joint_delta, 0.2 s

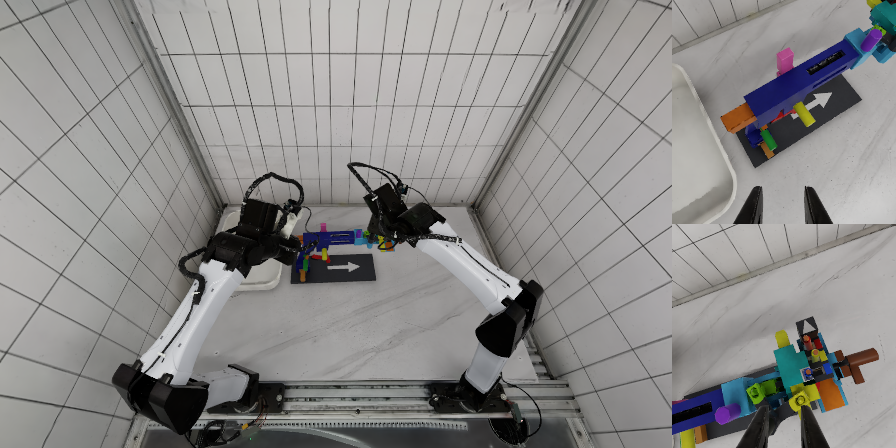R joints 38 103 108 -60 27 50, 396 -82 287, 68 -3 -73, -25 -95 -20, 19. L joints -19 73 82 -57 7 5, 313 172 301, 58 -34 -74, -49 -87 2, 21. Camera -120 61 893, 65 0 -76, 0 -100 0

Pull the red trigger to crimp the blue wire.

R509473481564418573501 L500500500500500500499
